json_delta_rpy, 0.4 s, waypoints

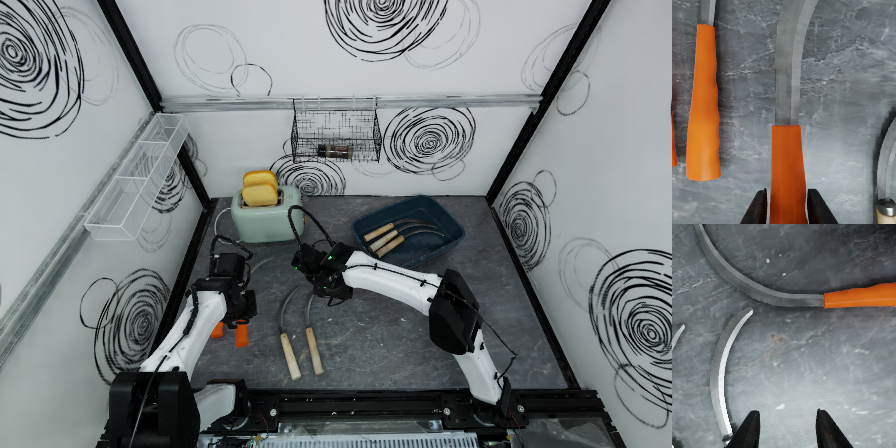R 286 61 110, 33 -2 -94, -12 -99 -2, 35. L 231 320 89, 25 9 -96, 21 -98 -4, 23. Camera -125 61 883, 65 -1 -76, -1 -100 0

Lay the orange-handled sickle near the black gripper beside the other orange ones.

{"right": {"position": {"x": -49.6, "y": 40.6, "z": 10.0}, "rotation": {"roll": 0.6, "pitch": -0.6, "yaw": 10.4}, "grip": 0.40}, "left": {"position": {"x": 40.4, "y": 34.6, "z": 5.0}, "rotation": {"roll": -1.6, "pitch": -4.6, "yaw": -4.3}, "grip": 0.00}}
